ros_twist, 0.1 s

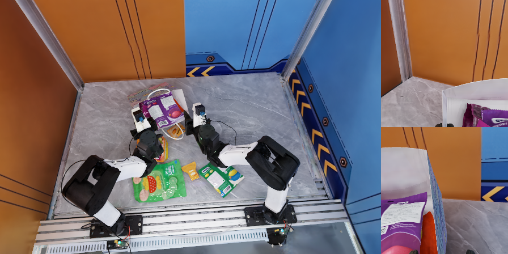R 404 -11 181, 95 31 -6, 30 -95 -12, 37. L 385 207 217, 90 43 5, 43 -90 0, 3. Camera -125 19 954, 51 -3 -86, -7 -100 -1

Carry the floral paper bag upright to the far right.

right_twist: {linear: {x: 0.011, y: -0.005, z: -0.009}, angular: {x: -0.04, y: -0.11, z: 0.03}}
right_gripper: {position: 0.038}
left_twist: {linear: {x: 0.000, y: 0.000, z: 0.000}, angular: {x: 0.00, y: 0.00, z: 0.00}}
left_gripper: {position: 0.000}
